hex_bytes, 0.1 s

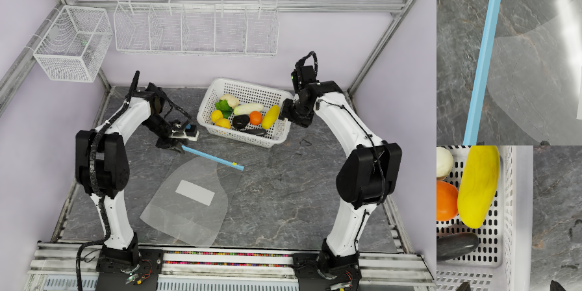R 258 691 542, -2 92 38, 95 14 -28, 56. L -126 739 453, 52 84 -12, -23 1 -97, 36. Camera 845, 0 85 53, 100 0 0

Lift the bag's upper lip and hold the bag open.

8008008008008008006C87F37DE8047E2808831A1A
